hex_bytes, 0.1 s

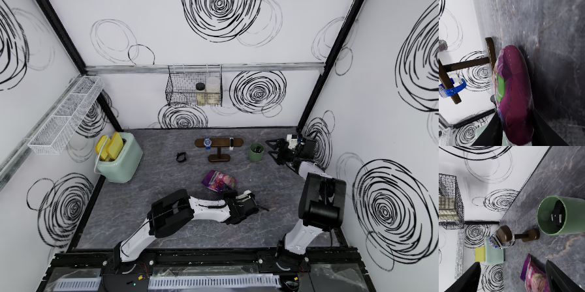R 236 702 584, -67 31 68, 32 94 -11, 74. L 32 844 436, -15 43 89, 2 90 -43, 28. Camera 882, 0 76 65, 100 0 0

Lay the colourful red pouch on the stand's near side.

8008008008008008003277F880180280380880BFFF
